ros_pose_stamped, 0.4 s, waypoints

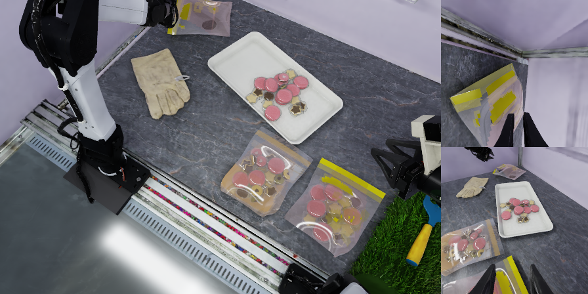R 280 -229 216, 42 80 -43, 88 -47 -2, 38. L 470 454 129, 72 44 -53, 56 10 83, 11. Camera -89 -78 712, 37 22 -90, 53 -85 1
right_pose: {position: {x: 0.2798, y: -0.2288, z: 0.2158}, orientation: {x: -0.729, y: -0.430, z: -0.451, w: 0.282}}
right_gripper: {position: 0.0382}
left_pose: {position: {x: 0.4696, y: 0.4540, z: 0.1293}, orientation: {x: 0.505, y: 0.716, z: 0.444, w: 0.189}}
left_gripper: {position: 0.0105}

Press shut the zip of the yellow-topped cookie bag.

right_pose: {position: {x: 0.2796, y: -0.2285, z: 0.2162}, orientation: {x: -0.731, y: -0.430, z: -0.449, w: 0.281}}
right_gripper: {position: 0.0385}
left_pose: {position: {x: 0.5000, y: 0.4533, z: 0.1019}, orientation: {x: 0.536, y: 0.737, z: 0.405, w: 0.075}}
left_gripper: {position: 0.0034}
